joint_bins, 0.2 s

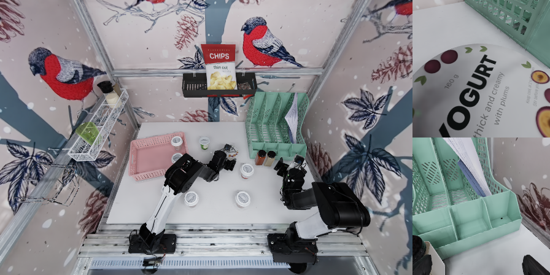R joints -1 88 11 65 23 9, 348 -372 118, 90 -39 -21, -41 -91 -9, 85. L joints -40 136 73 37 -5 -3, 460 -66 12, 74 -50 -45, -57 -82 0, 85. Camera -123 64 878, 65 1 -76, 0 -100 -1

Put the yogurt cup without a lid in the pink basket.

128 128 128 128 128 128 255 128 128 128 128 128 128 255
